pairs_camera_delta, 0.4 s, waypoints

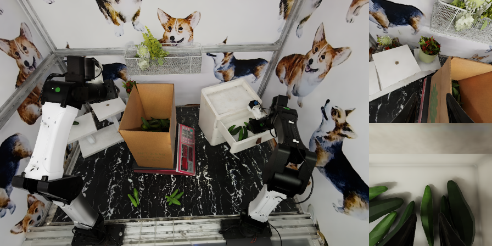R 337 18 862, -22 16 96, 92 -29 26, 34. L -290 -125 682, 7 -19 98, 97 -23 -12, 44. Camera 854, -1 -65 -76

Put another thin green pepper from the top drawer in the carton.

R: position x=-1 y=+2 z=+13 rotation rx=+0.4 ry=+1.3 rz=-0.3 grip=+1 | L: position x=-122 y=+28 z=+65 rotation rx=-8.5 ry=-22.3 rz=-22.6 grip=+1
